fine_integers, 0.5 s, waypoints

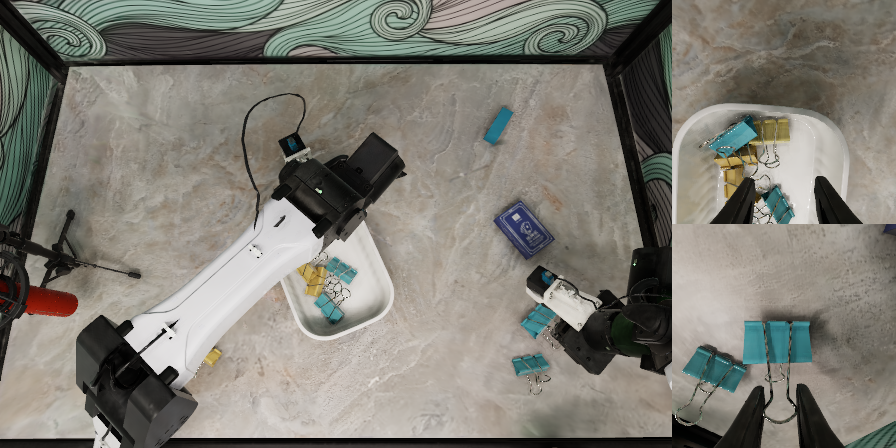R 214 -352 63, 11 8 -99, 69 -72 1, 20. L 393 24 111, 36 13 -93, 46 -89 6, 44. Camera 166 -4 753, 30 1 -95, 0 -100 -1
21382,-35203,6347,-28745,-11593,-1996,2035,39308,2400,11092,-29568,-7359,-5950,4441

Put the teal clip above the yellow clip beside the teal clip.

21128,-34827,6014,-28347,-11712,-2022,0,38982,3421,10218,-28837,-7504,-5755,4514
